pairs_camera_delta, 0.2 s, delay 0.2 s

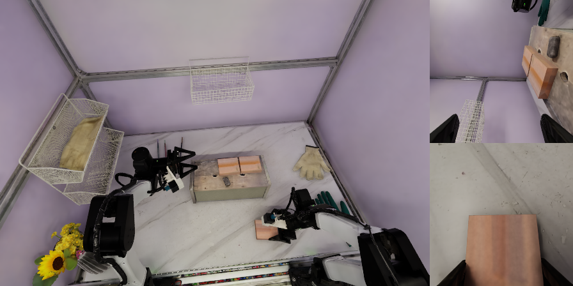R 225 350 818, -62 49 61, 2 -77 64, 72. L -83 70 767, 99 -12 7, 2 65 76, 80. Camera 882, -2 -63 -78

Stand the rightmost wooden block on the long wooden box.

R: position x=-5 y=-41 z=-47 rotation rx=+0.2 ry=+0.4 rz=+0.4 grip=-41 | L: position x=+0 y=+0 z=+0 rotation rx=-0.1 ry=+0.0 rz=+0.0 grip=+1
